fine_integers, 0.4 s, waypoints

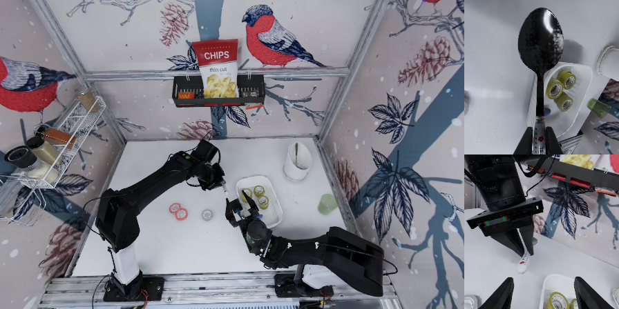R 257 -67 192, 95 32 -1, 31 -91 28, 59. L 345 -12 157, 18 -47 -86, 38 -78 51, 11. Camera -115 -51 886, 64 -1 -77, -2 -100 -1
25698,-6729,19228,-21135,-6718,-21846,5924,34541,-1165,15713,25509,5692,1053,1098

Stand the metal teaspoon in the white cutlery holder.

25697,-6733,19232,-21134,-6717,-21846,5912,34936,-3801,16962,25181,5694,835,0
